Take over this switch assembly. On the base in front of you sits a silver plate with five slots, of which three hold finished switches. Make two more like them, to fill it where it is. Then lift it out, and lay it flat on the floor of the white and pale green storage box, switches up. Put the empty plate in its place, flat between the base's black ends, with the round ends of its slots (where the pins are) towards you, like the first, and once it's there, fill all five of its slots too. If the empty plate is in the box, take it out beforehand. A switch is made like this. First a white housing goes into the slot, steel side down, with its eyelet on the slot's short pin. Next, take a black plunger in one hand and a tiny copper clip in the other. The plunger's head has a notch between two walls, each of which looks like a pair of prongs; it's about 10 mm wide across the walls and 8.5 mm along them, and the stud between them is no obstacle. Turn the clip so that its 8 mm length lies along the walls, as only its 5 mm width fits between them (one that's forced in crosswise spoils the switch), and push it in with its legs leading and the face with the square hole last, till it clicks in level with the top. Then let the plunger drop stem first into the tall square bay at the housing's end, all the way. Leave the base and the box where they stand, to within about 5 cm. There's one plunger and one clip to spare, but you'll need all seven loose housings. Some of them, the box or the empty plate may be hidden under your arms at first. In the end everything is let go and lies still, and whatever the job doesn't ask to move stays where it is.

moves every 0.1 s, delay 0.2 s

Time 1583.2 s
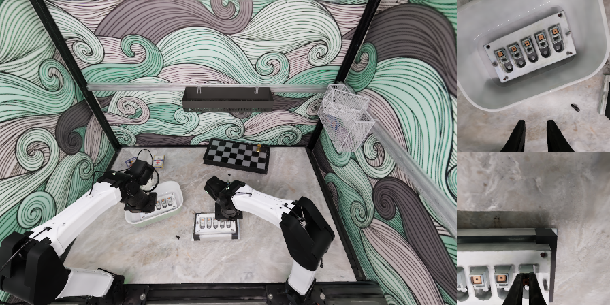C546 R498696344499598522600500502007 L423681345499597523600501503025

R500499500 L500500500500500500509
R500499500500500500514 L500500500500500500505
R500499500500500500509
R500499500500500500506
hold
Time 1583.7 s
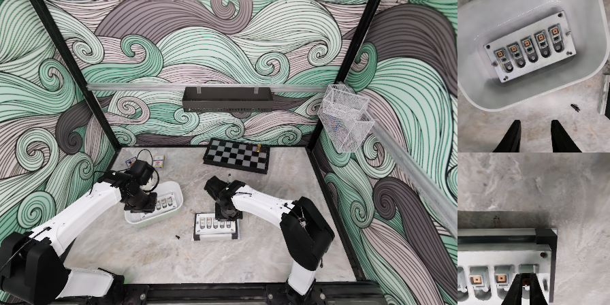C546 R498696344499598522600500502017 L423681345499597523600501503031

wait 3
R503494495498500499500
R507489491496500497500
R510475489496494498537 L500500500500500500512
R512461489498489501537 L500500500500500500512
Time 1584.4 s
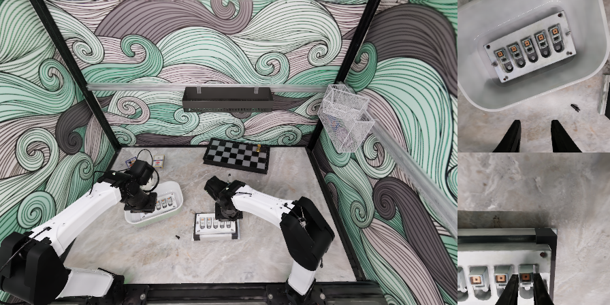C546 R499696343501598520600499502016 L423681345499597523600501503031

R509464492499490502520 L500500500499500500507
R516464490501487503539
R522470490501486503538
R526474488501486502520
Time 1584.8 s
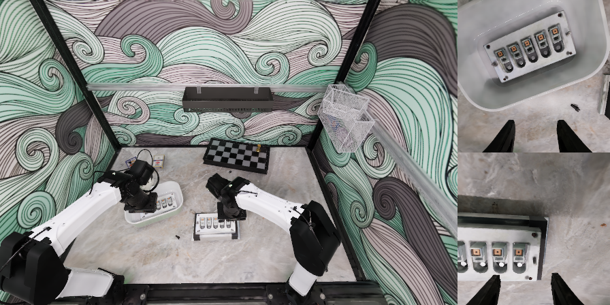C546 R502687340499598519599499513080 L423681345499597523600501503043

R525479486500487502500 L500502500
R521487487500488501500 L500502500
R519493489499490500500
R516496491499491500500
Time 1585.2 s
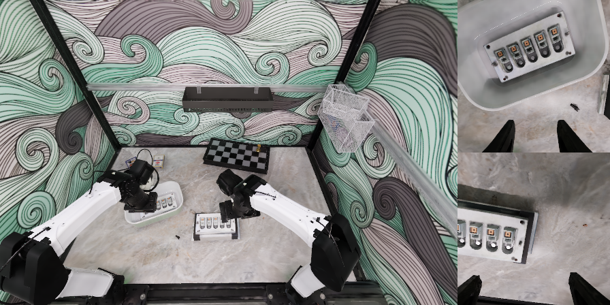C546 R509681337495598521597500523089 L423681345499597523600501503043

R513495493500493501500
R511495494501494501500
R510494494501494501500
R510495495501495501500
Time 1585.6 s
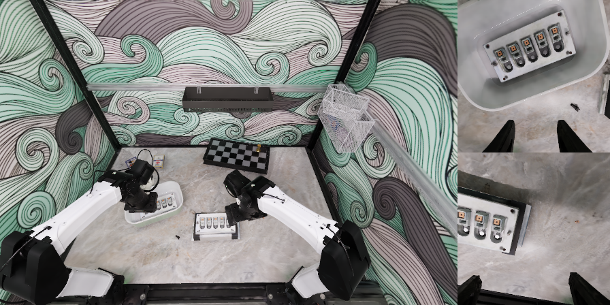C546 R513681335495598520596499529089 L423681345499598522600501503043

R511495495500495501500
R508496496500496502500
R505496497500497502500 L500500500501500500512
R503497497 L500500500501500500512
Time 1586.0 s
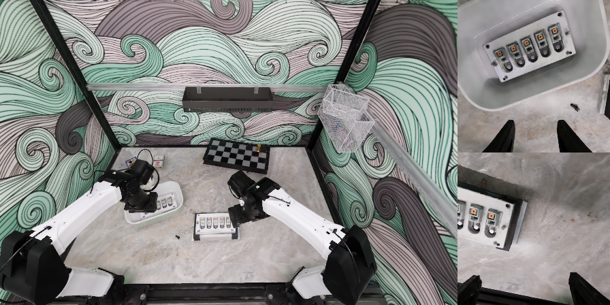C546 R515680335496598520595498531089 L423681345499598522600501503043

R502497497 L500500500500500500506
R502497498
R502497498
R502497498
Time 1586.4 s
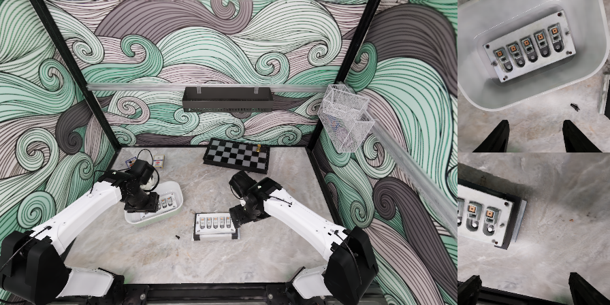C546 R516680334495598520594498533089 L423681345499598522600501503055

R501498499 L500500500500500500512
L500500500500500500512
L500500500500500500507
hold
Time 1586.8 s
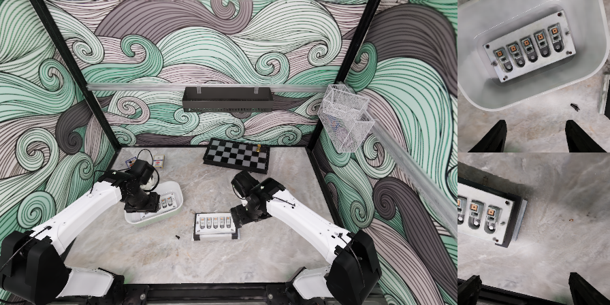C546 R516679334493598520594500533089 L423681345499598522600501503066

hold
hold
L500500500500500500512
L500500500500500500512
L500500500500500500507
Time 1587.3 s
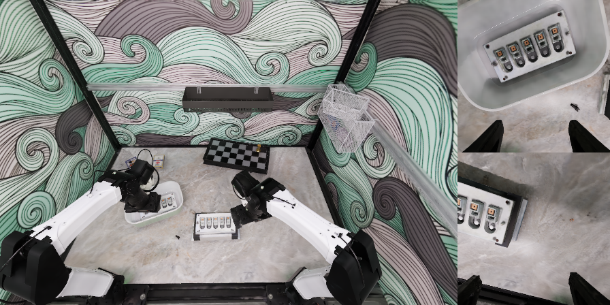C546 R516679334493598520594500533089 L423681345499598522600501503075

hold
hold
hold
L500500500500500500512
L500500500500500500512
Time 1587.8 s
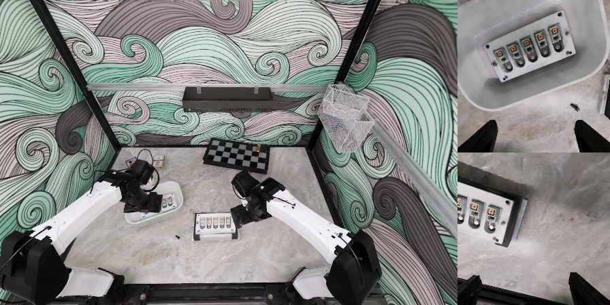C546 R516679334493598520594500533089 L423681345499598522600501503079

L500500500500500500506
hold
hold
hold
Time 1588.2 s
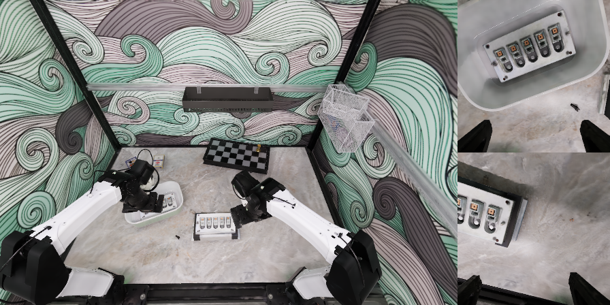C546 R516679334493598520594500533089 L423681345499598522600501503090

hold
hold
hold
hold
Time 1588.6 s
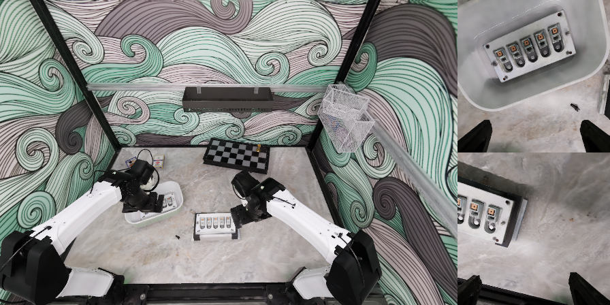C546 R516679334493598520594500533089 L423681345499598522600501503090

hold
hold
hold
hold
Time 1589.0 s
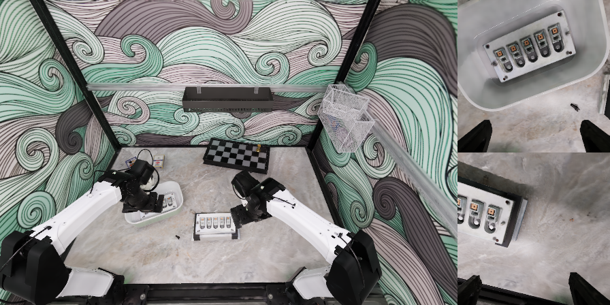C546 R516679334493598520594500533090 L423681345499598522600501503090

hold
hold
hold
hold
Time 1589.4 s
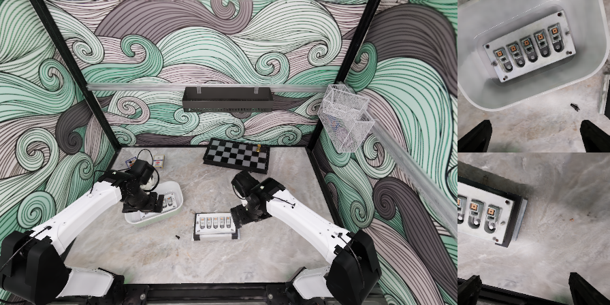C546 R516679334493598520594500533090 L423681345499598522600501503090

done
